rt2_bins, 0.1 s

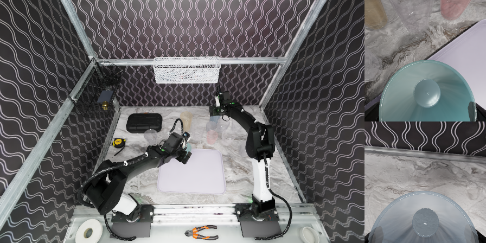R 586 -175 128, 65 9 -76, 13 -99 0, 83. L 298 56 105, 50 -41 -76, -64 -77 0, 93. Camera -123 58 881, 63 0 -77, -1 -100 -1

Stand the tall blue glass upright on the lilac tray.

0 126 128 130 127 127 131 41 127 131 135 129 129 129 0
